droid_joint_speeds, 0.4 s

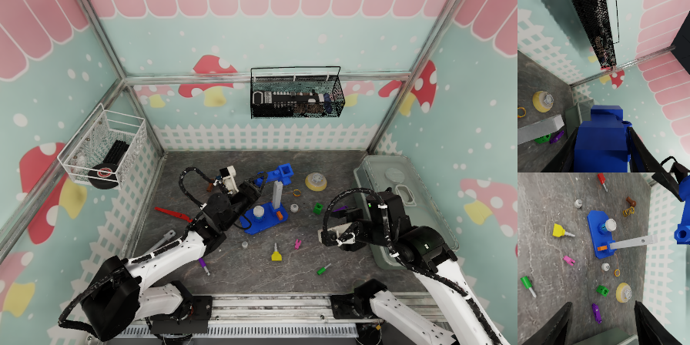R joints 23 46 63 -64 -18 -78, 177 -172 268, 48 54 -70, 77 12 62, 61. L joints -42 72 40 37 -1 -69, 317 32 312, 76 -64 10, -29 -20 93, 43. Camera -115 47 883, 63 -1 -78, -1 -100 0

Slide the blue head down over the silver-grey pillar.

[0.00, 0.00, 0.00, 0.00, 0.00, 0.00, 0.34, 0.01, 0.03, 0.09, -0.18, -0.06, -0.54, 0.69]
